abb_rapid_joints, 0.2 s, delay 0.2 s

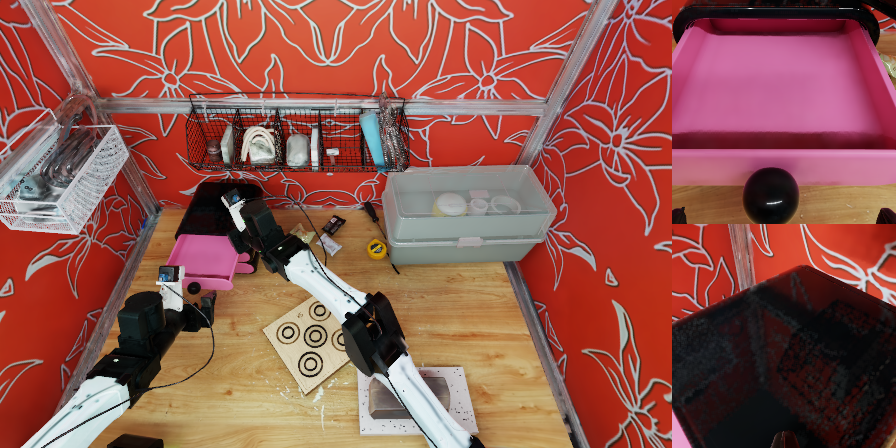R joints 46 151 144 -14 0 0, 517 208 198, 66 66 -36, 70 -71 0, 0. L joints -6 56 26 3 -3 -2, 329 278 163, 89 -4 -46, -5 -100 0, 92. Camera -74 -65 877, 66 2 -75, 2 -100 -1
T_ROB_R: MoveAbsJ [45.6,150.7,143.9,-13.8,0.0,0.0], vmax, fine, tool0;
T_ROB_R: g_MoveTo 0.0;
T_ROB_L: MoveAbsJ [-5.9,56.2,25.5,3.4,-3.1,-1.6], vmax, fine, tool0;
T_ROB_L: g_MoveTo 92.0;

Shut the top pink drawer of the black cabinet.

T_ROB_R: MoveAbsJ [45.6,153.5,145.6,-16.5,-0.1,0.0], vmax, fine, tool0;
T_ROB_L: MoveAbsJ [-5.6,62.9,28.4,7.0,-2.9,-1.4], vmax, fine, tool0;
T_ROB_L: g_MoveTo 92.4;
